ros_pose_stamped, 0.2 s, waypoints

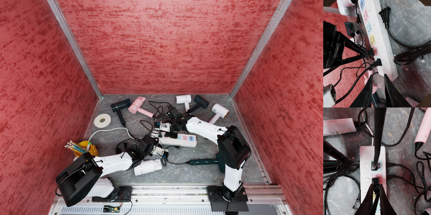R 327 9 84, 17 41 -90, 98 -14 13, 14. L 275 74 84, 69 -42 -59, -50 32 -81, 26. Camera -90 44 877, 62 0 -78, 0 -100 0
right_pose: {position: {x: 0.3268, y: 0.0090, z: 0.0839}, orientation: {x: -0.726, y: -0.649, z: -0.205, w: 0.097}}
right_gripper: {position: 0.0137}
left_pose: {position: {x: 0.2747, y: 0.0737, z: 0.0839}, orientation: {x: -0.432, y: 0.781, z: -0.392, w: 0.223}}
left_gripper: {position: 0.0257}

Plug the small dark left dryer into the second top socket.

right_pose: {position: {x: 0.3274, y: 0.0102, z: 0.0786}, orientation: {x: -0.726, y: -0.649, z: -0.207, w: 0.095}}
right_gripper: {position: 0.0000}
left_gripper: {position: 0.0260}
